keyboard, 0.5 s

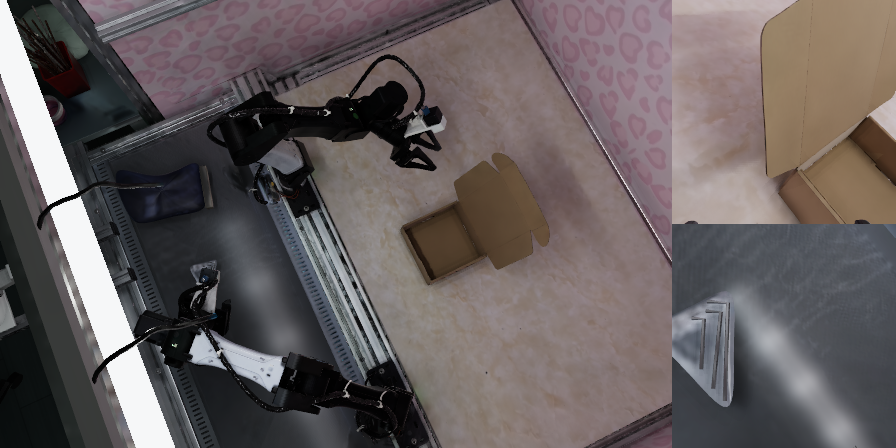R -274 1290 111, 10 85 52, 98 1 -21, 60. L 224 1244 439, 84 35 -42, -29 -38 -88, 61. Camera 1386, 0 98 22, 100 0 0

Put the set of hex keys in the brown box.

R> a6 f4 w1
